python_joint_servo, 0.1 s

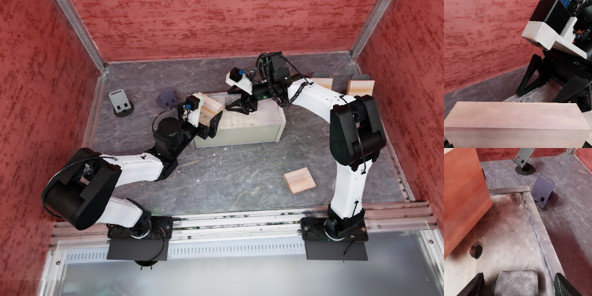R joints 26 115 86 -17 -49 -39, 400 21 157, 9 86 -50, 99 -10 1, 61. L joints -31 81 23 55 1 1, 339 92 194, 84 -54 -6, -54 -84 -3, 86. Camera -138 35 845, 46 2 -89, 1 -100 -1
right.servo_j([0.447, 2.010, 1.494, -0.301, -0.849, -0.675])
right.gripper.move(0.061)
left.servo_j([-0.543, 1.413, 0.393, 0.962, 0.017, 0.024])
left.gripper.move(0.086)

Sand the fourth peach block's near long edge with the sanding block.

right.servo_j([0.442, 1.977, 1.571, -0.425, -0.853, -0.678])
right.gripper.move(0.062)
left.servo_j([-0.543, 1.460, 0.355, 1.034, -0.011, 0.001])
left.gripper.move(0.045)
